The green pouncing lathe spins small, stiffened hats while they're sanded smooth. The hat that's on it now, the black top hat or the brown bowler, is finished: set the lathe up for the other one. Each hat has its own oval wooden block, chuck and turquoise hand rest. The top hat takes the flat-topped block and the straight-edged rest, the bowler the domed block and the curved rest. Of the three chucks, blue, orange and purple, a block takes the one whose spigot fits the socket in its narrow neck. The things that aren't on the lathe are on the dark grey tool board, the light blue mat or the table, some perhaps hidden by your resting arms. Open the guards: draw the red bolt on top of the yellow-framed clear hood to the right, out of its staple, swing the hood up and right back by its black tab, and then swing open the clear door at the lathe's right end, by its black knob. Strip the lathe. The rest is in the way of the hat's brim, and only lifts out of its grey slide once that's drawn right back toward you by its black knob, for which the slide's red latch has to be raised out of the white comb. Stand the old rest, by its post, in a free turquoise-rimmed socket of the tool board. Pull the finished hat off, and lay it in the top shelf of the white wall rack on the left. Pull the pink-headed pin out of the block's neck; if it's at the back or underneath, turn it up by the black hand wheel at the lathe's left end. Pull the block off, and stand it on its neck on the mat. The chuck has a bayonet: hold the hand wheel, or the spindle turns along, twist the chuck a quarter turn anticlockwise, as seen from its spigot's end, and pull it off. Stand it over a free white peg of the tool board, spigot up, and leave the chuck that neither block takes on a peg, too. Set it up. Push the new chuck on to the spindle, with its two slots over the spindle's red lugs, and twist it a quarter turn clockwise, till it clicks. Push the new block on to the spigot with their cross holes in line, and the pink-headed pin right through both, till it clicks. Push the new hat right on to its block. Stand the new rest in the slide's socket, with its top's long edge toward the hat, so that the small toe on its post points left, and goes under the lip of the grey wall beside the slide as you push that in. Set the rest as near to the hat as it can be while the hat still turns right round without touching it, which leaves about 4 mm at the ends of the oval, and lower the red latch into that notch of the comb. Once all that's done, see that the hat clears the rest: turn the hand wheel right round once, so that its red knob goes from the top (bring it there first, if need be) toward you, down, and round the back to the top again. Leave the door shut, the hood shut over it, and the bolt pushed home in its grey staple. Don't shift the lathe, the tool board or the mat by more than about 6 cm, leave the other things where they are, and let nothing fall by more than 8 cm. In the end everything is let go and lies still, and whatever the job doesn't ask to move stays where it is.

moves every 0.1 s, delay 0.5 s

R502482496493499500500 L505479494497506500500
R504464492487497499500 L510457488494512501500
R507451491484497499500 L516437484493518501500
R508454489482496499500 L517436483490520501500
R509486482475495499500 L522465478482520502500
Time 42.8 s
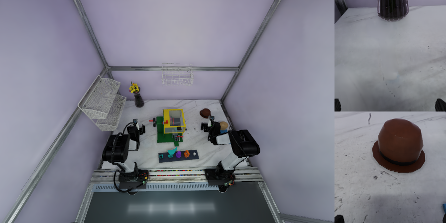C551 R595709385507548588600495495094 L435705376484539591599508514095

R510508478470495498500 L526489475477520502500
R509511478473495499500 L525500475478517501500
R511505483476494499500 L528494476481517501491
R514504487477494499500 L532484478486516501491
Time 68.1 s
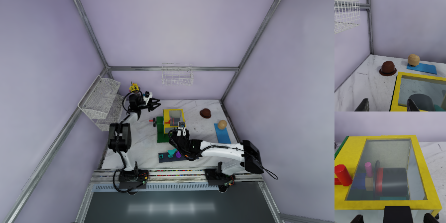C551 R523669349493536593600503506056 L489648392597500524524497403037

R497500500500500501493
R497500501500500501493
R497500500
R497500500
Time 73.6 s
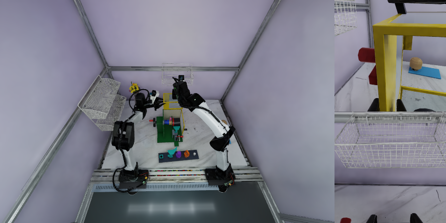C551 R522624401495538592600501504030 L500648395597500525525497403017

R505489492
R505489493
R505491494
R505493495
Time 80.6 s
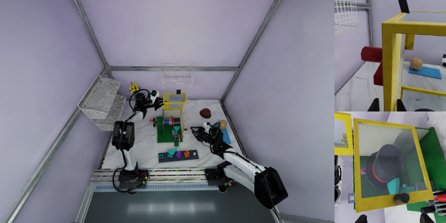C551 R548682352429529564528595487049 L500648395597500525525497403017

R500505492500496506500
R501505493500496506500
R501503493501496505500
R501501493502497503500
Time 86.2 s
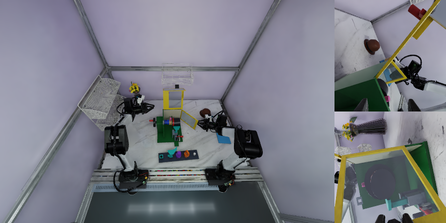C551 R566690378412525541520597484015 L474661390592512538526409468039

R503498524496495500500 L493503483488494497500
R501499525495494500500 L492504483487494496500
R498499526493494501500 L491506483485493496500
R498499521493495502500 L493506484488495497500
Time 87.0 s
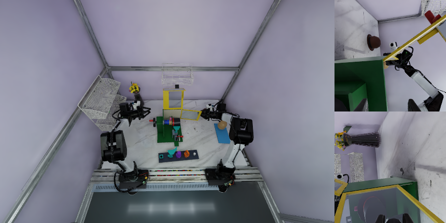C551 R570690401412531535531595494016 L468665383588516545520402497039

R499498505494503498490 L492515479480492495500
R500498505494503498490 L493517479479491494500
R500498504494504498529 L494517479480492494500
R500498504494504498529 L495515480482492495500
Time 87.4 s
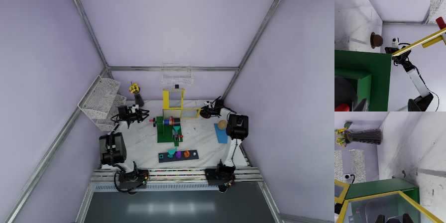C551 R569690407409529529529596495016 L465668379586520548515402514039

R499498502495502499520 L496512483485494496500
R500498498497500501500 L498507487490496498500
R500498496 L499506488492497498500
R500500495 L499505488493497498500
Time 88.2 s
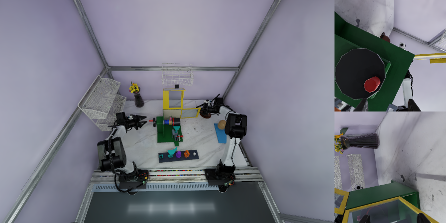C551 R569689409411534530532594489043 L461677372581529551502412547039

R499500498 L500503490495498499500
R499500498 L501501491497499499500
L502499492
L502499493
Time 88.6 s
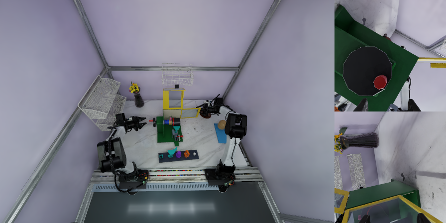C551 R569690409411534530531594487043 L460679370580531551499415553039

L502499493
L502499493
L501499494
L500499497
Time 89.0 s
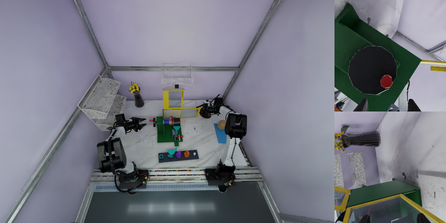C551 R569689408410533529531595489043 L460680369580532551497418557039

hold
hold
hold
R511496500 L510503506500499501500
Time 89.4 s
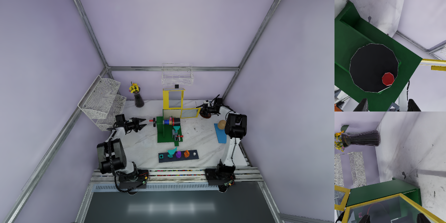C551 R569689408410533529530595488043 L460680368580532551497418557039

R522492498 L519506513500498502500
R532487498 L524508518501498502500
R537485498 L526506523503498502500
R528493496 L517505523503497502500
R518503492496498501500 L511506520502497501500
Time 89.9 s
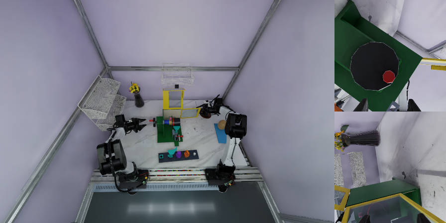C551 R569690408410533528531594488043 L460680367579533551496418558039

R506510481501495501500 L505505515502497501500
R500511472508492500500 L503503511
R497510464514490500500 L502503508
R498503461519489499500 L503503506
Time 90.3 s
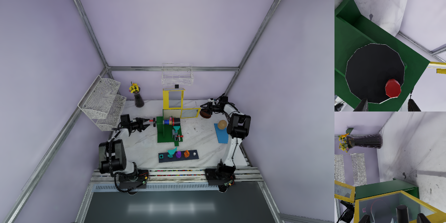C551 R580682409411532532532595493043 L468682371579534551498419558039

R499492465523490498500 L503504505
R498488468524490498500 L503504504
R495490469523490499500 L502504503
R493494470522489499500 L501502502
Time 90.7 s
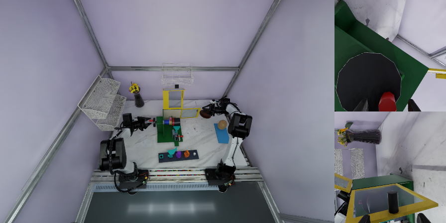C551 R581688402409532527532595497043 L469683373578534553497418557039

R491498470521489499500 L501500501500500500468
R490498470521489498500 L501500501500500500468
R487498471522489498500 L500500500500500500485
R484497472522488497500 L500499500500501500493
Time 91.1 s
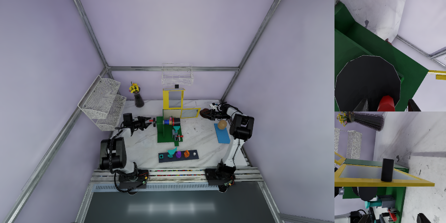C551 R580688392407528524533592521043 L470684374577534553497418557039

R481498474523488497500 L500499500500501500493
R477500474523487496500 L500499500500501500493
R475502475523486496495 L501497496
R476503479524487495495 L501494491
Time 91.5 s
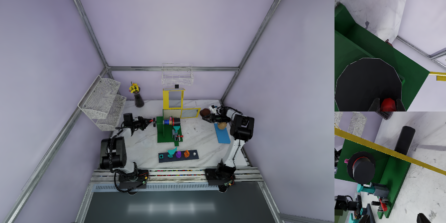C551 R578691383405526519532584543043 L470684374577534554497418557016

R478505481523487495500 L501497486
R479506482523488495500 L501499482
R480507483522488494500 L501503480
R480508483522489493500 L501506481
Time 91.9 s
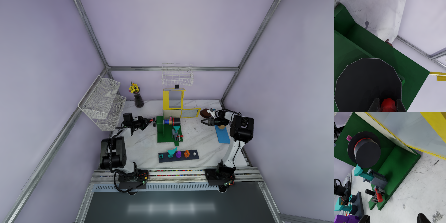C551 R571692375404526513528572564042 L470684374577534554497418557016

R479509484522489493495 L501507484
R480509484522489493495 L501507487
R480510486521489493500 L501507494
R481511486521489493500 L500506499
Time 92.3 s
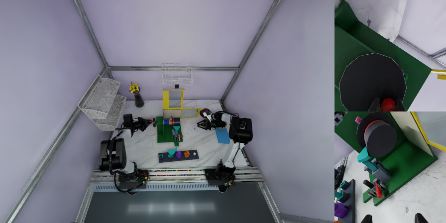C551 R564695369404526507521554581039 L470684371577535553497418557016

R482510487520490493500 L500504500
R485509489518491493500 L500503500
R488508492515493494500
R493506496510496495500
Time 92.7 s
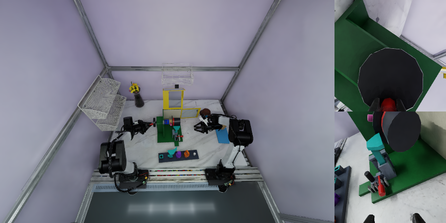C551 R557697363405530501512534593035 L470688368577535553497419558016

R495506496508497496495 L500497502503500500490
R495505496506497496495 L500497502503500500490
R494504495506497496500 L500497502503500500490
R493504495506496496500 L500497502
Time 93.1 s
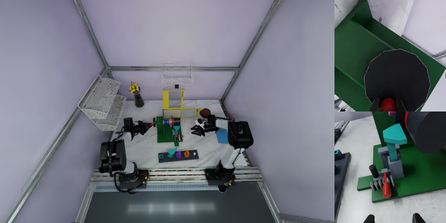C551 R551699358406534498503515599035 L470690367577536553497419559016

R494504494506497496500 L500497502
R494505494506497496500 L500497502
R496504495503498496500 L500497502
R498503499502499497500 L500497502
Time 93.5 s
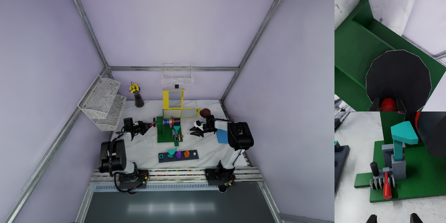C551 R549701357407536497500507600030 L470690367577536553497419559016

L500497502503500500525
L500497502503500500525
L500497501502500500519
R501502499498500498500
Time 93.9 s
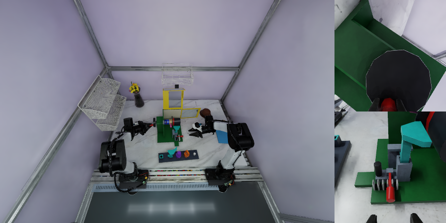C551 R547702355408538496496501600030 L470690367577536553497419559016

L501501498
L501501498
hold
hold
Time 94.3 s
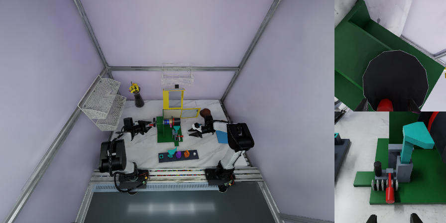C551 R546702355408539497496499600030 L470689368577534554497418556039

hold
R499498501
hold
hold
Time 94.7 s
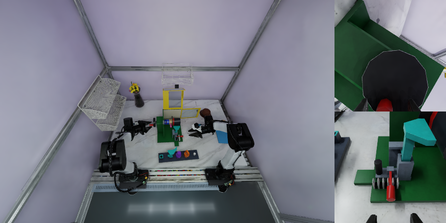C551 R547703355408540496496500600030 L470689368577534554497418557039

hold
hold
R494507500 L493497495
R488515500500500503500 L486494490
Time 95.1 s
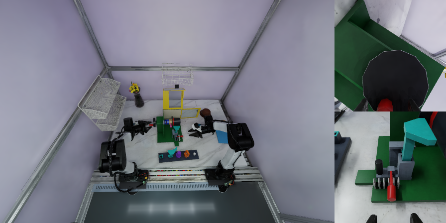C551 R547702355408540496496501600030 L470689368577534553497418557039

R483523499499500504500 L486492489501501501500
R482530498497500505500 L488491491503502502500
R480528499497501505500 L493493493504504503500
R479523501498501506500 L494492495506505505500
R478515502500501506500 L492489497509506508506
R477512503500501505500 L492485498511506510506
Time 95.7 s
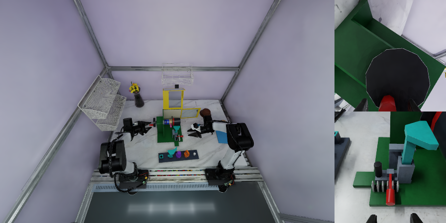C551 R544704355408539495494498600030 L468688366577535554497419558039

R481508502500501504500 L492485498513507512505
R485507501499501503500 L493487497514508514500
R493506501 L492489498515509517500
R498507500 L491489498516510520500
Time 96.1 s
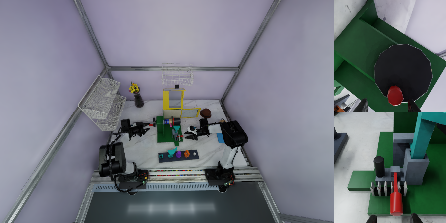C551 R537713354407537494494501600030 L466689363577538552502418557042

R501508499 L491489499517510522506
R501508497 L491490498518510523506
R501509497 L491493498517509521505
R501507497 L492494499515508520500
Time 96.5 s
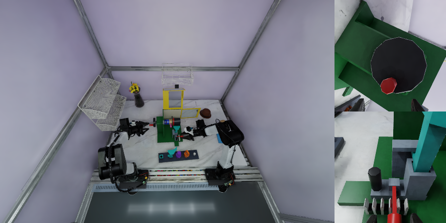C551 R531713354406535493493500600030 L465686362577540550515413547046

R501504499499501500479 L493493500514508519500
R500501500500501500479 L493491501514507518500
R500500500501500500490 L493490501515507518505
R500500499500500500495 L494490501514508518505
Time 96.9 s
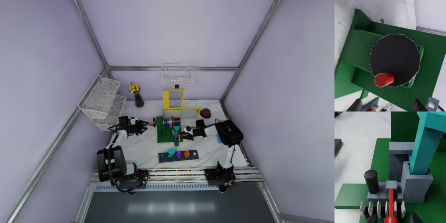C551 R531714354406534494494501600030 L464684361573547549536412530052

R500500499500500500495 L495490501514508518505
R500500499500500500495 L494489502514508518500
R500498499500500494504 L494490501514508518500
R500496499501500488500 L494489501515508518500
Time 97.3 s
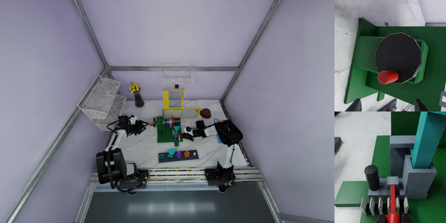C551 R531715354406534494495502600014 L462683361569552550551416518055

R500494500501500482500 L494489502515508518506
R500492500502500478500 L494489502515508518506
R500492500501500476500 L494489502514508518505
R500492499501500474500 L494488502514508518500
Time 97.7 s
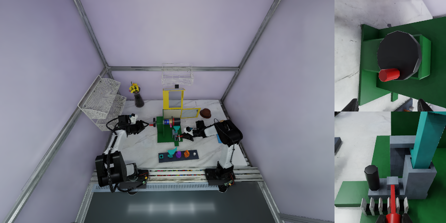C551 R531715354406534495495502600014 L461682360565557551564423505059

R499492499501500473500 L494487503515508518500
R499492498501500473500 L494487503515508518500
R499492497501500473500 L494488503515507518505
R498493497501500473500 L493488503514507518505
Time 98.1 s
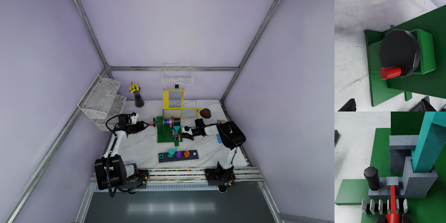C551 R531713354413550495495502600014 L461681359560560553574433491065

R498493496501500473500 L493488502514507518505
R498493496501500474500 L493489502514507518500
R499496495501500481500 L493489502514508518500
R501498496500500489500 L494490502514508517500
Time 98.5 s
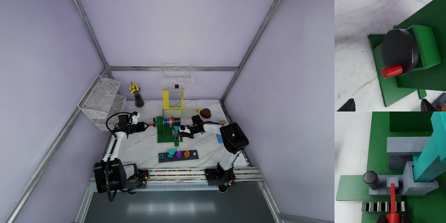C551 R531711355429570496495502600014 L460680359555562555582447478067

R501499498500500495500 L494491502514508517505
R501500499500500497500 L494491501514508518505
R501499500500500497514 L494492501514507518506
R501499500500500497514 L494493501513507518500
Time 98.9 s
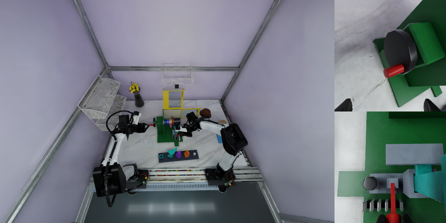C551 R530708354448585497496501600014 L459678359550563559586462467071

R501499500500500498510 L494494502513507518500
R501497503 L493493503514507518500
R507484503 L493494503513507516505
R514471503 L494493503513506515505
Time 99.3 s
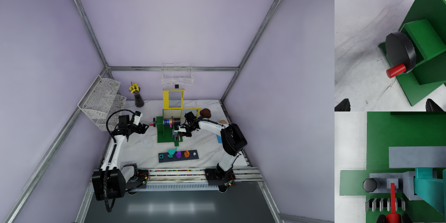C551 R530708354450587497496501600018 L459676358546563562588480456077

R518464502 L495493504511505514500
R515468501 L495492504512506515500
R509476497502498502500 L494491504513506516500
R498489492501503501500 L493491504514506516505
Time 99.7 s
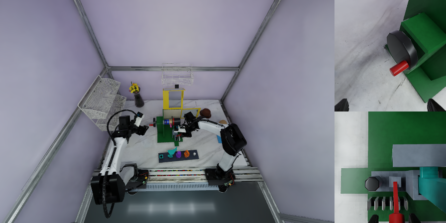C551 R530708353453588496495502600027 L458675357541563565586497449081

R492495489501509500500 L494491503515507517505
R487498488501516499500 L494490504515507517505
R484499487501521499500 L494490504515507517500
R485500492502524499500 L494490504514507517500
